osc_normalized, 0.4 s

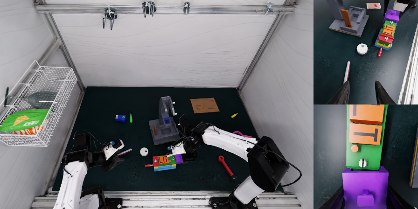R 213 -83 64, -5 24 -97, 98 19 0, 60. L 190 221 124, 37 -67 -64, -88 -48 -1, 46. Camera -121 56 877, 64 -1 -77, -1 -100 1

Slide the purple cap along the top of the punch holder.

[-0.017, 0.075, 0.006, 0.005, 0.003, 0.005, -0.21, 0.000, 0.000, 0.000, 0.000, 0.000, 0.000, 0.01]
